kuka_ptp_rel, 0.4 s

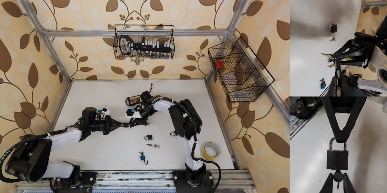R joints 31 119 80 -38 -54 -72, 282 26 85, -32 76 -56, 93 36 -3, 15. L joints -18 78 28 10 46 -61, 263 89 118, 28 -85 -44, 17 -41 90, 4. Camera -156 -61 892, 63 0 -78, -1 -100 -1

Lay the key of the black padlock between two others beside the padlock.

R: PTP_REL {A1 5.96, A2 -7.89, A3 -3.83, A4 -1.92, A5 16.98, A6 4.34}
R: GRIP(0.0)
L: PTP_REL {A1 -1.83, A2 5.35, A3 -1.01, A4 5.65, A5 -2.31, A6 0.52}
L: GRIP(0.0)
